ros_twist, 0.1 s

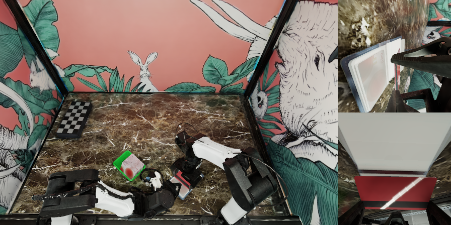R 169 -140 51, -26 22 -94, -67 -74 1, 85. L 145 -122 56, 62 -61 -49, 35 -34 87, 0. Camera -128 -75 881, 63 -1 -77, 0 -100 1

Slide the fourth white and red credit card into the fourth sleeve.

right_twist: {linear: {x: -0.006, y: 0.010, z: -0.026}, angular: {x: -0.04, y: -0.01, z: 0.00}}
right_gripper: {position: 0.081}
left_twist: {linear: {x: 0.002, y: -0.004, z: -0.031}, angular: {x: -0.02, y: 0.02, z: -0.01}}
left_gripper: {position: 0.000}
